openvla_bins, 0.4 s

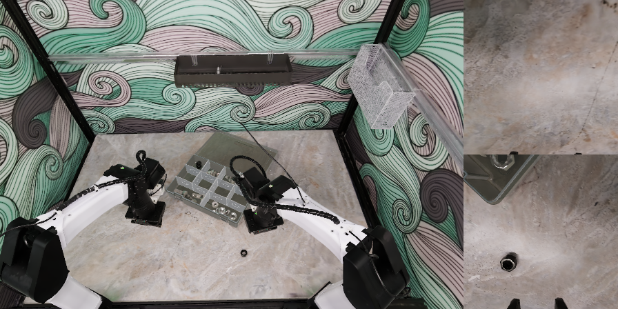R 80 222 818, -10 55 83, 96 -18 23, 26. L -247 215 840, 3 64 77, 99 11 -13, 40. Camera 881, -2 -65 -76

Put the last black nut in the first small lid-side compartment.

171 117 136 119 145 140 68 172 138 127 130 141 139 112
